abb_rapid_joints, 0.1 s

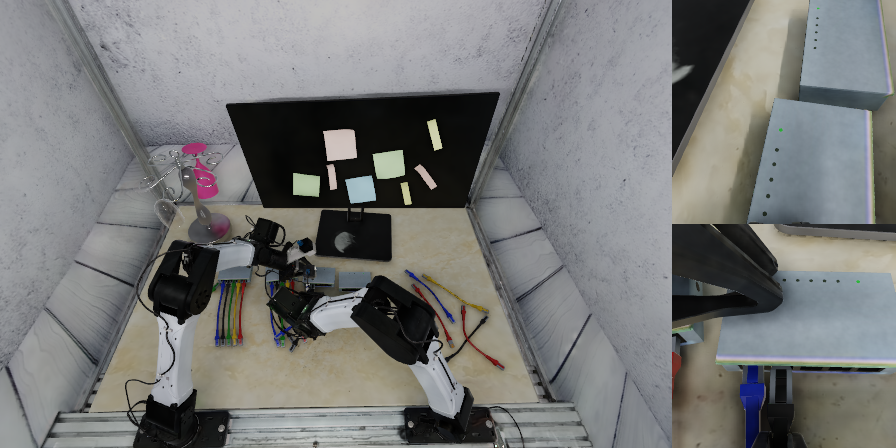R joints 59 121 69 -9 41 50, 334 23 24, 76 -4 -65, -5 -100 0, 6. L joints -19 127 80 -13 47 51, 422 34 38, 9 -80 -60, -99 -11 -1, 12. Camera -146 -47 877, 67 -1 -74, -1 -100 -1
T_ROB_R: MoveAbsJ [58.8,121.5,69.3,-8.9,41.0,49.7], vmax, fine, tool0;
T_ROB_R: g_MoveTo 5.6;
T_ROB_L: MoveAbsJ [-19.2,126.9,80.4,-13.3,46.9,51.4], vmax, fine, tool0;
T_ROB_L: g_MoveTo 11.5;

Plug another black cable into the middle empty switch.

T_ROB_R: MoveAbsJ [58.6,121.9,69.8,-9.1,40.6,49.8], vmax, fine, tool0;
T_ROB_R: g_MoveTo 0.0;
T_ROB_L: MoveAbsJ [-19.4,128.0,80.6,-14.7,45.4,51.7], vmax, fine, tool0;
T_ROB_L: g_MoveTo 11.4;
